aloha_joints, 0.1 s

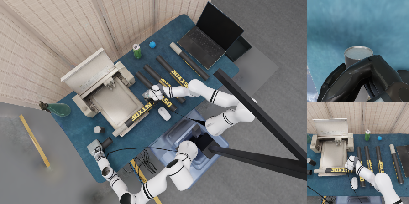R joints 100 -115 58 -29 66 64 -122, 375 65 62, -61 46 -65, 74 3 -67, 65, tips -28 86 126, -37 141 139, -36 83 85, -46 84 66, -63 80 59. L joints -7 -72 -49 -65 11 -6 91, 360 527 62, -21 -18 -96, 98 2 -21, 47, tips 7 91 121, 21 130 144, 23 80 81, 36 84 68, 53 80 60. Camera 188 199 1258, 15 -13 -98, -65 -76 0
[-0.128, -1.250, -0.853, -1.140, 0.198, -0.099, 1.592, 0.49, 0.007, 0.091, 0.121, 0.021, 0.130, 0.144, 0.023, 0.080, 0.081, 0.036, 0.084, 0.068, 0.053, 0.080, 0.060, 1.747, -2.005, 1.004, -0.506, 1.155, 1.113, -2.122, 0.66, -0.028, 0.086, 0.126, -0.037, 0.141, 0.139, -0.036, 0.083, 0.085, -0.046, 0.084, 0.066, -0.063, 0.080, 0.059]

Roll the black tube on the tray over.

[-0.128, -1.250, -0.853, -1.140, 0.198, -0.099, 1.592, 0.25, 0.007, 0.091, 0.121, 0.021, 0.130, 0.144, 0.023, 0.080, 0.081, 0.036, 0.084, 0.068, 0.053, 0.080, 0.060, 1.670, -1.958, 0.932, -0.733, 1.063, 1.121, -1.907, 0.73, -0.028, 0.087, 0.125, -0.037, 0.141, 0.139, -0.036, 0.083, 0.085, -0.046, 0.084, 0.066, -0.063, 0.080, 0.059]
